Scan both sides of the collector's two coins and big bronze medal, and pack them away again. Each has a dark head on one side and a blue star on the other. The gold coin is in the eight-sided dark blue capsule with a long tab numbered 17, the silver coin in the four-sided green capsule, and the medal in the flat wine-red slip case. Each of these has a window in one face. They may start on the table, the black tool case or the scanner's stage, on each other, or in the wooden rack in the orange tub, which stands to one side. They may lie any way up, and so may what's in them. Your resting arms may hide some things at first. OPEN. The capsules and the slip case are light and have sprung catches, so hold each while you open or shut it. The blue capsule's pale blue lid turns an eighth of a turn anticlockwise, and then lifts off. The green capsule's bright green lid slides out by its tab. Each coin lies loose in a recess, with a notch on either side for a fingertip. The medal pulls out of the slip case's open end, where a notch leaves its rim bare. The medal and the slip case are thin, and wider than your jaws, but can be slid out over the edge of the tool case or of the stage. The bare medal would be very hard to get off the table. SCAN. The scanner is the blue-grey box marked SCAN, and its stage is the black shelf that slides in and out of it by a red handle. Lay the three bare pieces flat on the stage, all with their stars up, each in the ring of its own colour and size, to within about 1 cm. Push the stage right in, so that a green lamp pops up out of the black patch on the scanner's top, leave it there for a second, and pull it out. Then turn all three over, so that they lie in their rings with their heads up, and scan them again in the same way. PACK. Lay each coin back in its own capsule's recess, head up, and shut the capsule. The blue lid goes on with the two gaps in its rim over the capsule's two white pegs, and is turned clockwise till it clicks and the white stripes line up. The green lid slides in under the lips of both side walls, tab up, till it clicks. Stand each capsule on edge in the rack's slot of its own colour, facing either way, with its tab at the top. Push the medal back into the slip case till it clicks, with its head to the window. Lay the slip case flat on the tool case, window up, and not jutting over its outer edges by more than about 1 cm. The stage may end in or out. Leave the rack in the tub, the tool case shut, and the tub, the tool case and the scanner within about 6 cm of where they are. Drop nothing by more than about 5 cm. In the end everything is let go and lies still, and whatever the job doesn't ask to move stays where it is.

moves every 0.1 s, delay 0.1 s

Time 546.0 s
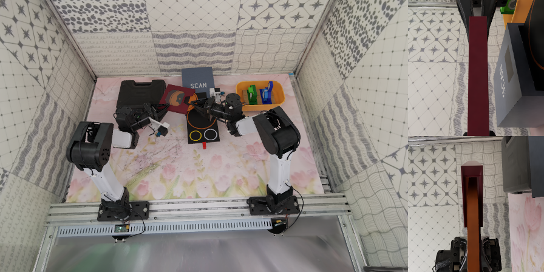C560 R487693399406504535503600496006 L463693395582501557501600498013

R475506498500496499495 L507497489502508500490
R477506497500496499495 L508497489502509500490
R478501496501496500495 L509497488502509500490
R479495495502496500495 L509497488502509500490
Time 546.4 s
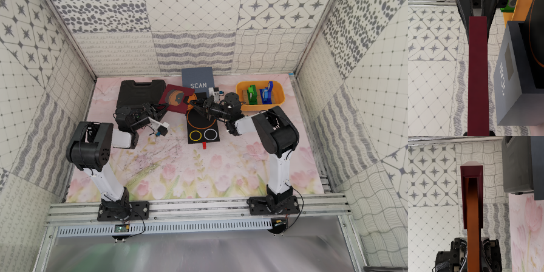C560 R487693399406504535503600496006 L463693396582501558501600498013

R479496495502496500495 L509497488502509500490
R479496495502496500495 L509497488502509500490
R479496495502496500495 L509497488502509500490
R479496495502496500495 L509497488502509500490
R479496495502496500495 L509497488502509500490
R479496495502496500495 L509497488502509500490
R479496495502496500495 L509497488502509500490
R479496495502496500495 L509497488502509500490
R478496496502496500495 L509497488502509500490
R476496496502496500495 L509497488502509500490
R475496497502496500495 L509497488502509500490
R474496497502496500495 L509497488502509501490
R474496497502496501495 L509497488502509501490
R475496496502496501495 L510497488502509501490
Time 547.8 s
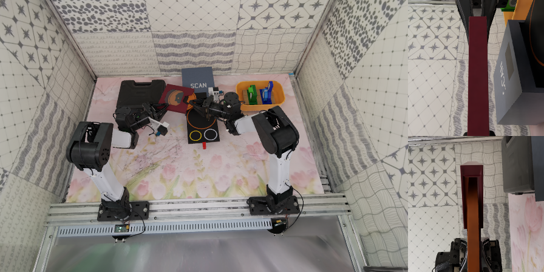C560 R486693400406505535503600496006 L462693396581500558501600497013

R476497496502496501495 L510498487502509501490
R476497496502496501495 L510498487502510501490
R476497496502496501495 L510498487502510501490
R476497496502496501495 L510498487502510501490
R476497496502496501495 L510498487502510501490
R476497496502496501495 L510498487502510501490
R483497495502496500495 L510498487502510501490
R490497494502496500495 L510498487502510501490
R495497491502496499495 L510498487502510501490
R499498489502496499495 L510498487502510501490
R504497487501496498495 L510497487502509501490
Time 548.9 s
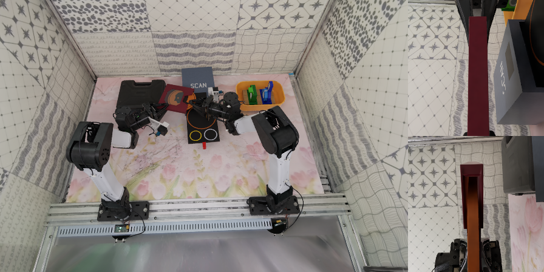C560 R487694399406505535504600495006 L463693395582501557501600497013

R507496488502496498495 L508496489503508501490
R509496489502496498495 L504496492503506500490
R510497490501497498495 L501496495503504500490
R500498492501496498495 L498497497
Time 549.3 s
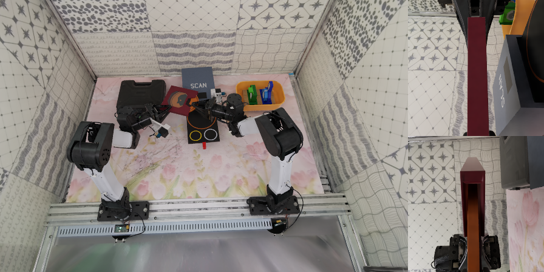C560 R490693396406506533505600496006 L466693393586501551501600497013

R492498496500497499495 L496497501
R486499500 L495498503
R484499503 L495498503
R482499505 L496498503
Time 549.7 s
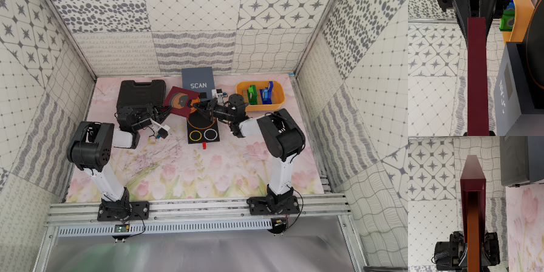C560 R490693395406506533505600497006 L466692392587500549501600498013

R479499506 L497499502
R478501507 L498501502
R478504507 L500503502
R478505507 L502504501
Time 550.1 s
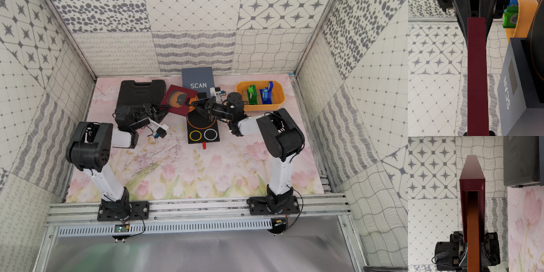C560 R488691396405505531505600499006 L464691393586499551501600500013

R477505506 L503504501
R476505506 L504504500
R475505506 L505504499
R477505505 L507504498
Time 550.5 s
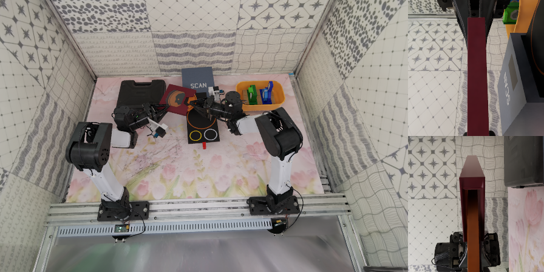C560 R487691397405505531505600499006 L463691393585499552501600500013

R479505504 L508504497
R480505502 L509504496
R481505502 L509504496
R481505502 L509504496
R481505502 L509504496
R481505502 L509504496
R481505502 L509504496
R480505502 L509504496
R478505503 L509504496
R477505503 L509504496
R476505504 L509504496
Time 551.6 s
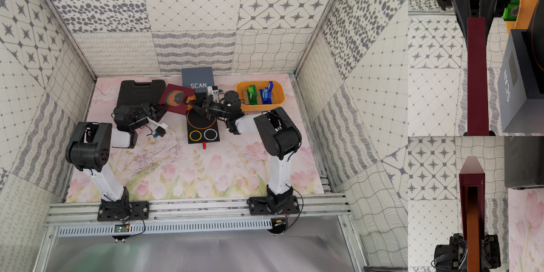C560 R486691398405505531505600499006 L463691394584499554501600500013

R477505503 L510504495499503501490
R478505502 L510504494499503501490
R479505501 L511504494499504501490
R479505501 L511504494499504501490
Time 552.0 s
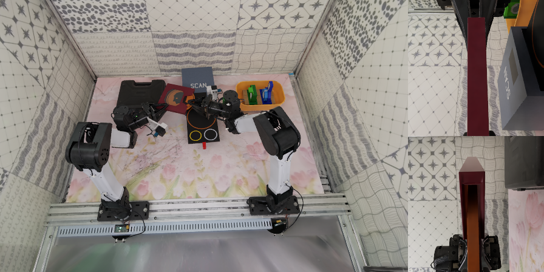C560 R485691398405505532505600498007 L462691394584499554501600501013

R480505501 L511504494499504501490
R480505501 L511504494499504501490
R480505501 L511504494499504501490
R480505501 L511504494499504501490
R485505500498500500514 L511504494499504501490
R490505500498500501506 L511504494499504501490
R494504498500500501514 L511504494497504500490
R502505500502501501507 L504504499494501498490
R506504500504501501510 L499504502492499498490
